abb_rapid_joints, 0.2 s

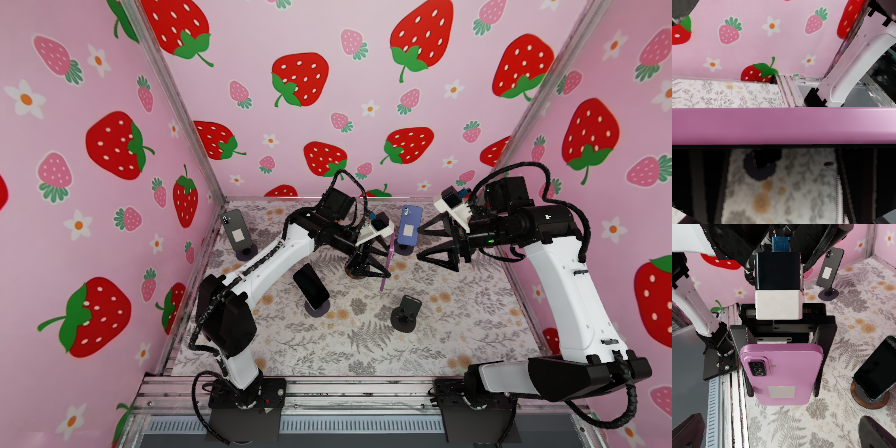R joints 7 80 99 -81 -61 -41, 238 -127 394, 11 90 -42, 93 -25 -28, 95. L joints -37 100 95 -48 65 34, 234 -54 313, -33 -88 -33, -93 25 26, 71. Camera -114 70 888, 63 0 -77, 0 -100 0
T_ROB_R: MoveAbsJ [7.5,80.2,99.3,-81.3,-61.4,-41.1], vmax, fine, tool0;
T_ROB_R: g_MoveTo 95.5;
T_ROB_L: MoveAbsJ [-36.6,100.5,95.1,-47.6,64.9,34.5], vmax, fine, tool0;
T_ROB_L: g_MoveTo 71.4;

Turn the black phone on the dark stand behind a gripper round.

T_ROB_R: MoveAbsJ [8.3,79.7,98.8,-78.9,-60.3,-39.3], vmax, fine, tool0;
T_ROB_R: g_MoveTo 96.0;
T_ROB_L: MoveAbsJ [-36.6,100.7,95.1,-48.0,64.6,34.4], vmax, fine, tool0;
T_ROB_L: g_MoveTo 59.8;
